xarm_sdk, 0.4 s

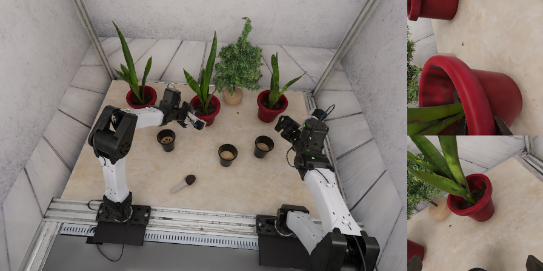R 328 -312 225, 90 -3 -43, -24 -86 -45, 95. L 436 52 107, 42 -70 -57, -55 30 -78, 22. Camera -174 -5 881, 55 3 -84, 7 -100 1
right.set_servo_cartesian([328.1, -312.4, 225.1, -133.2, -51.5, -55.3])
right.set_gripper_position(848)
left.set_servo_cartesian([435.6, 52.0, 107.3, -126.4, -15.0, -138.2])
left.set_gripper_position(196)

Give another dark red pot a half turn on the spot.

right.set_gripper_position(847)
left.set_servo_cartesian([431.3, 45.2, 108.9, -126.5, -13.9, -108.6])
left.set_gripper_position(47)
